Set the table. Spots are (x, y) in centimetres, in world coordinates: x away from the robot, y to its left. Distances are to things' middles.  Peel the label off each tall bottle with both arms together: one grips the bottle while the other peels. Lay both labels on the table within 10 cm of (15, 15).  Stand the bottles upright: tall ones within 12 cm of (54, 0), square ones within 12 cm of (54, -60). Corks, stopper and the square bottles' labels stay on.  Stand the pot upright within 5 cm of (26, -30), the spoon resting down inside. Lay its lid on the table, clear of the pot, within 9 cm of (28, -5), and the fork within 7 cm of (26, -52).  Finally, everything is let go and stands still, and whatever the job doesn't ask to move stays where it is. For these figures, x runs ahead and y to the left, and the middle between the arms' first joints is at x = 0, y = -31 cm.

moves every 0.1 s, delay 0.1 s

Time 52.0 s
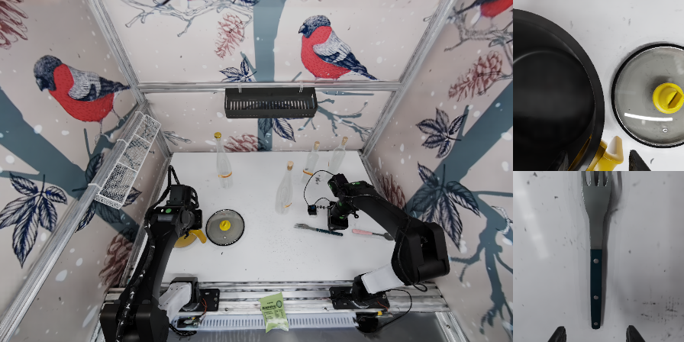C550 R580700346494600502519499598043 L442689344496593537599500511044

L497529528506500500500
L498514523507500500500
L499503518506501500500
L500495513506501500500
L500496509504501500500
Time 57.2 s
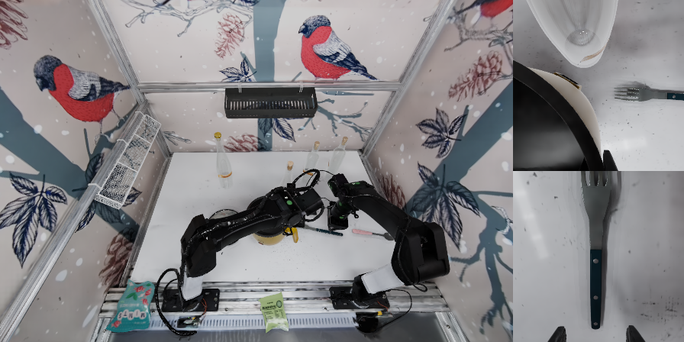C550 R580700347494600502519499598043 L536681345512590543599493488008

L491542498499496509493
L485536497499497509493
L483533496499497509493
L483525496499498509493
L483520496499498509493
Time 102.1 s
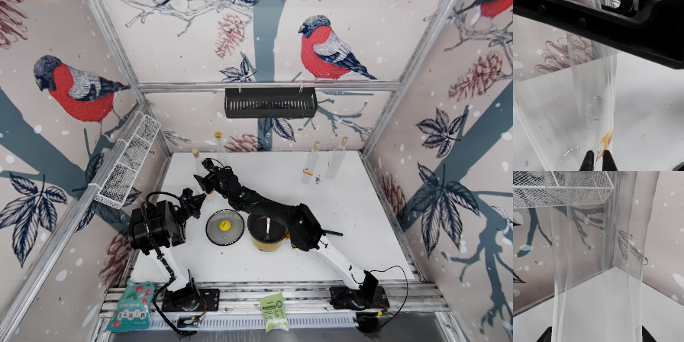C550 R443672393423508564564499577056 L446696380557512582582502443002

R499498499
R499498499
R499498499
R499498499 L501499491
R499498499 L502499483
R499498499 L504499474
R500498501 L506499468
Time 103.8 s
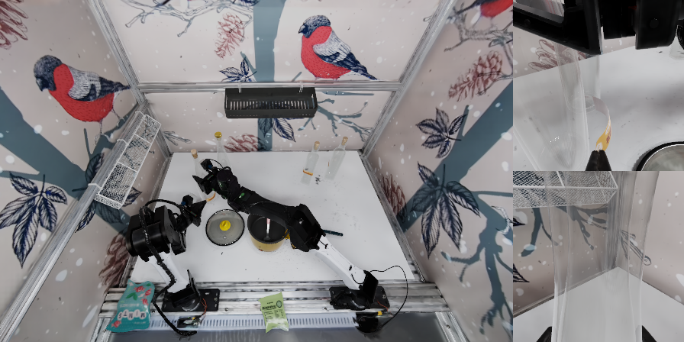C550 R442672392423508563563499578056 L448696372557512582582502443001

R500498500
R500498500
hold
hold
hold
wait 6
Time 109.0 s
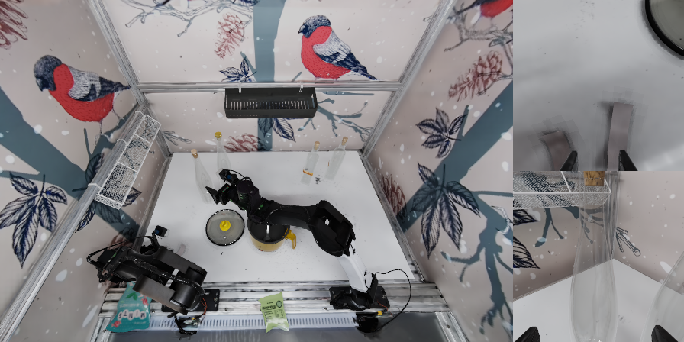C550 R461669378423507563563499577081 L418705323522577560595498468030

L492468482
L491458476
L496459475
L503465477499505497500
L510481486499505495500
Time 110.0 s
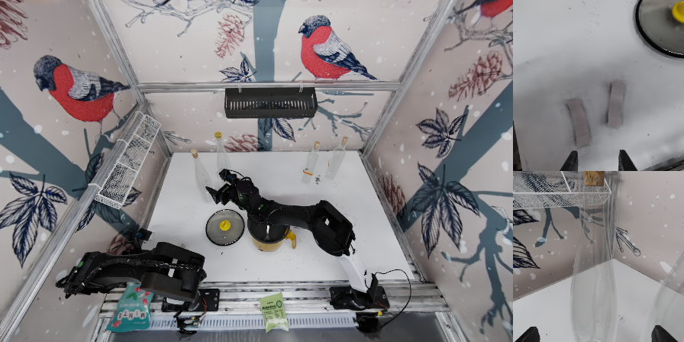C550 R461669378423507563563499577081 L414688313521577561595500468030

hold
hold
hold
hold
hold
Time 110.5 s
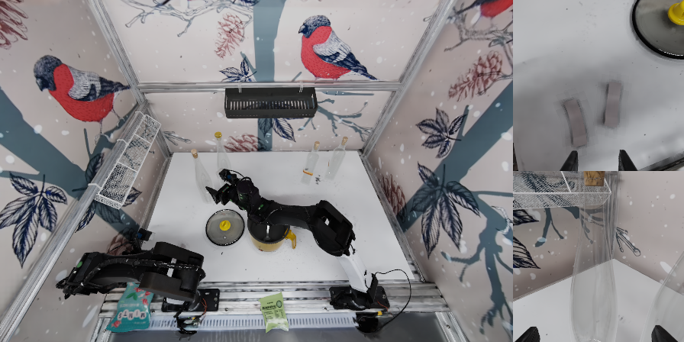C550 R461669378423507563563499577081 L414688313522577561595498468030

hold
hold
hold
hold
hold
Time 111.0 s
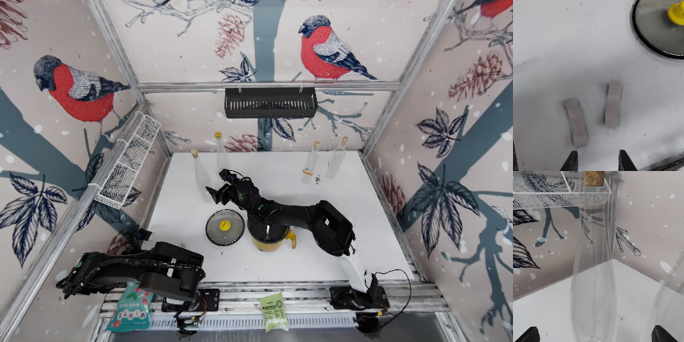C550 R461669378423507563563499577081 L414688313522577561595499468030

hold
hold
hold
hold
hold
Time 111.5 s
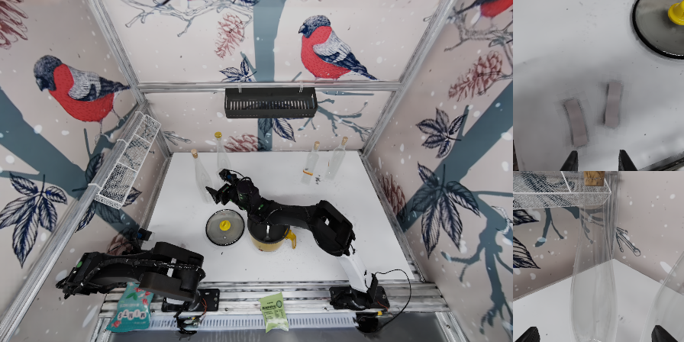C550 R461669378423507563563499577081 L414688313522577561595499468030

hold
hold
hold
hold
hold
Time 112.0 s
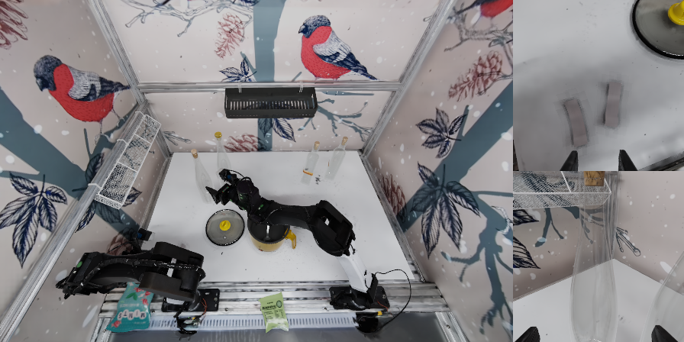C550 R461669378423507563563499577081 L414688313522577561595499468030

done
